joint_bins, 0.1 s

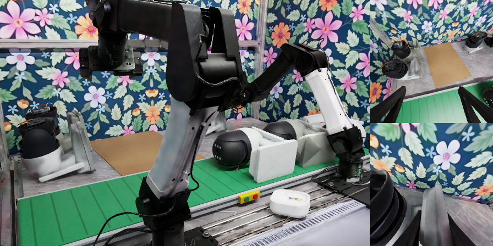R joints 7 121 76 25 6 -8, 599 -264 127, 94 -1 -35, 6 -98 18, 40. L joints 7 65 74 -46 18 12, 336 287 316, 79 -22 -57, -26 -96 0, 96. Camera -436 544 411, 81 -51 -27, -53 -85 1

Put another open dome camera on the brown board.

127 127 130 123 126 132 0 136 129 129 127 133 131 254
